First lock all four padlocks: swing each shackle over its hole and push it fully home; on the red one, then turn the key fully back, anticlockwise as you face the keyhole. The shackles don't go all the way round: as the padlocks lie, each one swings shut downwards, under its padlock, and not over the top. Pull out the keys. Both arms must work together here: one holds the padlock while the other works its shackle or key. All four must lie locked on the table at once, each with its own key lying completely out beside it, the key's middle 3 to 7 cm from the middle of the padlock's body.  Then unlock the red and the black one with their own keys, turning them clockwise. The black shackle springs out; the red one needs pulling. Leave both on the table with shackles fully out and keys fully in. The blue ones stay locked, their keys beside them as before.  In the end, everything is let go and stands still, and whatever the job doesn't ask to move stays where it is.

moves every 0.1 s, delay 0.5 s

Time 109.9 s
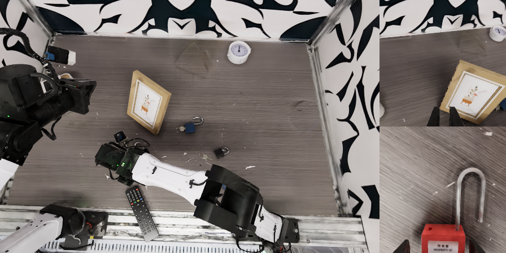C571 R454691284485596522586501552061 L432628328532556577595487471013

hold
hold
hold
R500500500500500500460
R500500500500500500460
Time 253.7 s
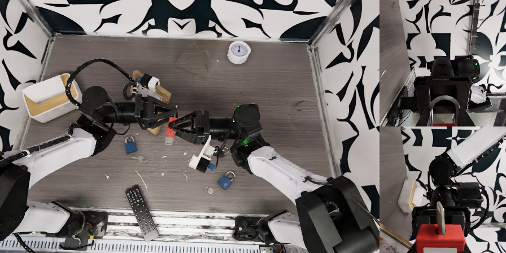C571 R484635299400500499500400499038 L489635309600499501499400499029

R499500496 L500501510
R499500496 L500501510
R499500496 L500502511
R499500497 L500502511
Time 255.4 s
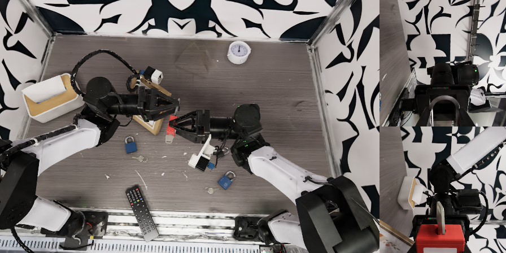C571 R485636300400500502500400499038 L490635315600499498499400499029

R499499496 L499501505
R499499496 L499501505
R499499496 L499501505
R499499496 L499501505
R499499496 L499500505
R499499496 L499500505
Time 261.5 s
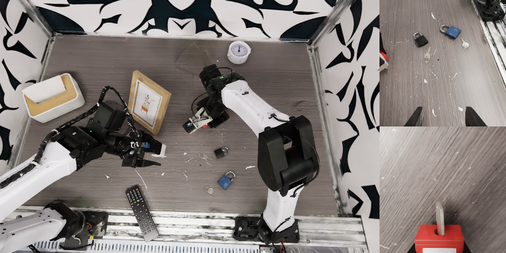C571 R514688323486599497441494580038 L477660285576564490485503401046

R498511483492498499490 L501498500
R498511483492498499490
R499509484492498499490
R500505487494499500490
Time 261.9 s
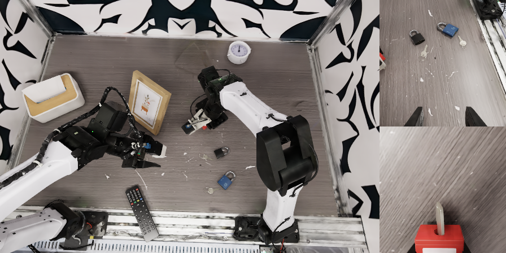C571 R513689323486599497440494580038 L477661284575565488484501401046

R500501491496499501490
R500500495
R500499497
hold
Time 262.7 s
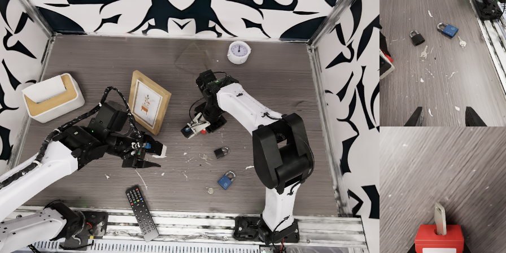C571 R513692319486599490439500579038 L477661284575565488484501401046

R500499501500500500517
R500499501500500500517
R500499501500500500516
hold
hold
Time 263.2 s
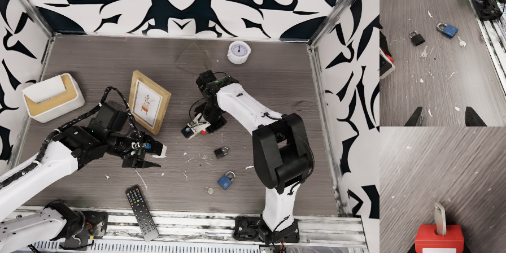C571 R513692319486598489439500579038 L477661284575565488484501401046

R500499502
R499488503
R498477504
R501466500
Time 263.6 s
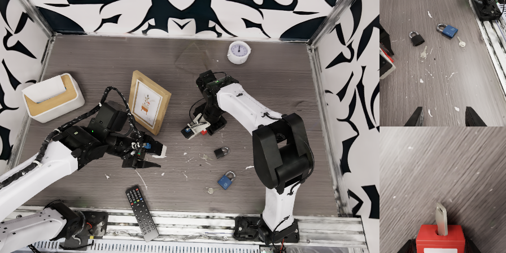C571 R513692318486598489439500579054 L477661284575565488484501401046

R505460495501502500500
R514462481500504500500
R519460474502505500500
R518468475502506501500
R522477472501508500500
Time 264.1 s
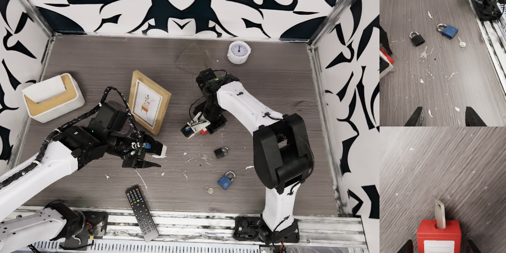C571 R512688320486598489439500579054 L477661284576564488484501401046

R524485471500509500500
R526488468500510500500
R525484469502511501500 L512508503500503500488
R524483470503511501500 L524516507500505500488
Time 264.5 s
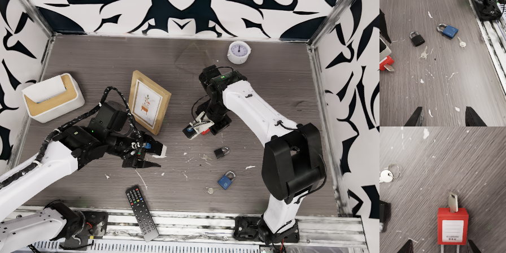C571 R516677312486598490440500580054 L477661284576564488484501401046

R523484470503511501500 L533522510500507500493
R524486470502512501500 L537522515501507500500
R525487468501513500500 L538518517503507498500
R525488467500513500500 L538516518503506498500
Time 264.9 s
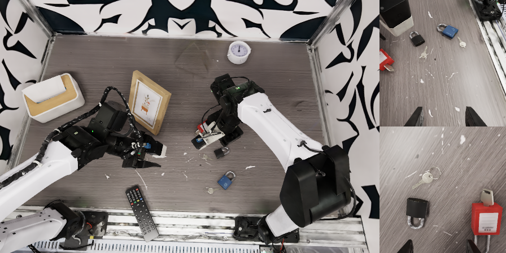C571 R525674300486598489446502584054 L479662284575564487482501402038

R525488466500514500500 L538518517503506498500
R526489465499514500500 L538520516502506498500
R525491466499514500500 L536519514502505498500
R517494475499511500500 L526514511502504498500
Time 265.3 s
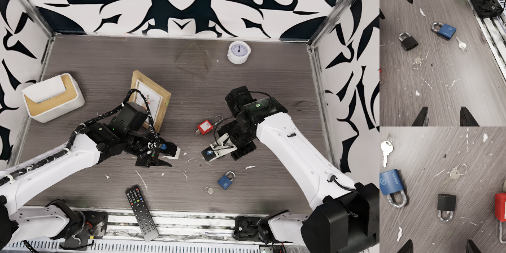C571 R531670291484599493453499588054 L488670285573565480475498403035

R509498485498507500500 L521510509502503499500
R503500494498505500500 L519508509
R502502497499504500500 L519510508501502499500
R501502498499504500500 L516512507
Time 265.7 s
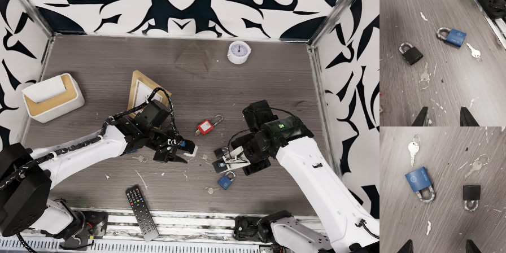C571 R540666280483599496465498594054 L501677289572565475468499405035

R501502499500503500500 L513511506500502500500
R501501499500503500500 L511508506
L510507505
L509507504
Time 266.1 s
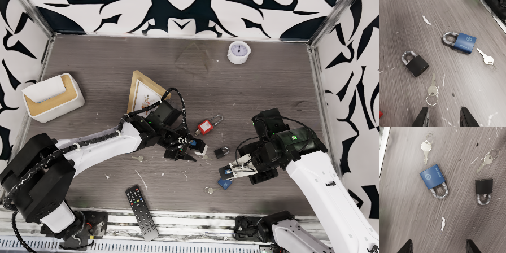C571 R541665277483598495467499594054 L507680291572564474465501406035

L510508504500501500500
L509508504
L507506504
L504505503
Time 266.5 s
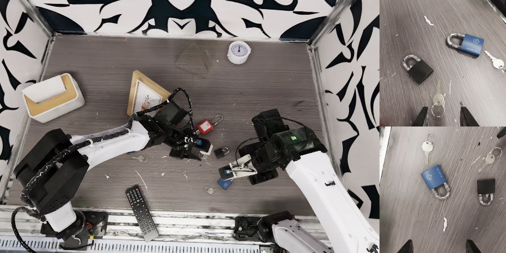C571 R541666277484598495469500595054 L509682292572564473464501407035

L503504503
L503504502
L502504502
L502504502
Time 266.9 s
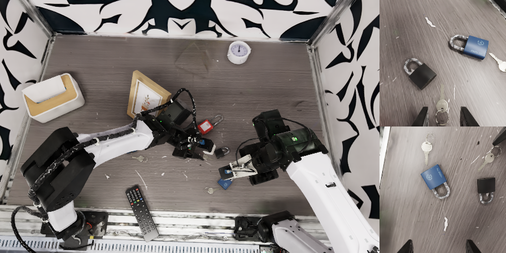C571 R541665277483598495470499595054 L512683292572564473463501407035

L501503501
hold
hold
hold
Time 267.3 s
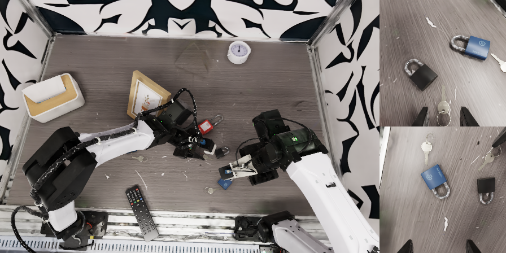C571 R541665277483598495470499595054 L512684292572564473463501407035

L500507499500501501500
L501512498
L501514497
L501514497
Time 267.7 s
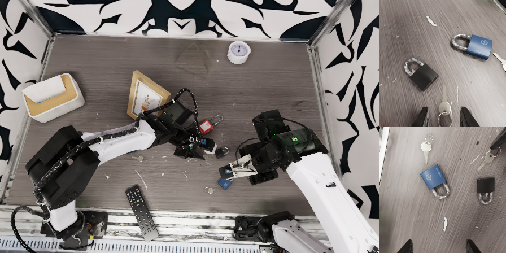C571 R541665277483598496470499595054 L512684293571564472463501407035

L500512498
L498513498
L497512497
L496514496
L495515496
L495516496
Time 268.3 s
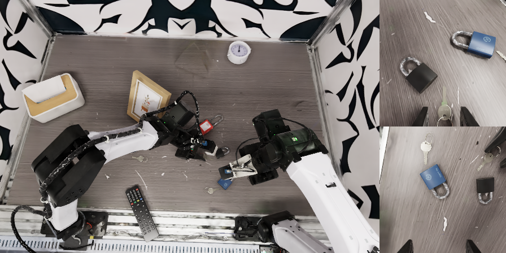C571 R541665277483598496470499595054 L514687292571564472462501407035

L494514496
L495511496
L495508496
L495507496
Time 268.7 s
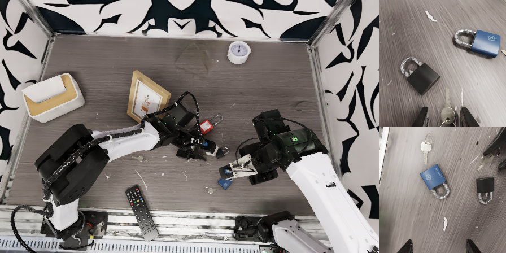C571 R541665277483598496470499595054 L514689293572564472462502407035

L494508496
L494508495
L495507496
L495506497
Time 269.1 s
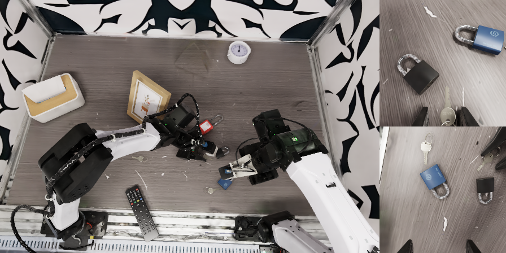C571 R541665277483598496470499595054 L514691293572564472462503407035

L495506497
L495506498499500503500
L495506498499500503500
L495506498499500503500
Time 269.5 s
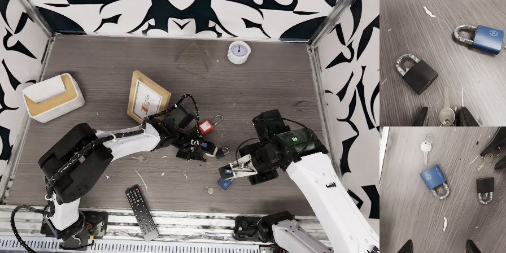C571 R541665277483598496470499595054 L514691292572563472462503408035

L495506498499500503500
L495506498499500503500
L495506498
L495505498
L495505498
L496505498
L496505499
L496505499
L496505499
L496505499
L496505499
L496505499
L496505499
L496505499
L496505499
L496505499499500502474
